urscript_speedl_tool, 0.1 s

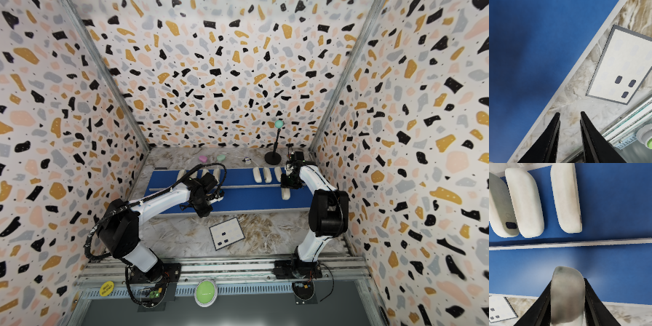R 245 772 515, -12 96 25, 99 13 -2, 36. L -166 782 365, 6 100 5, 62 0 -79, 27. Camera 873, 2 75 66, 100 -3 0

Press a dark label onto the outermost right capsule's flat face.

speedl(in_tool([-0.007, 0.004, 0.016, 0.00, -0.03, 0.01]), a=5) # right
rq_move(202) # right
speedl(in_tool([0.032, 0.266, 0.010, -0.02, 0.04, 0.44]), a=5) # left
rq_move(181) # left
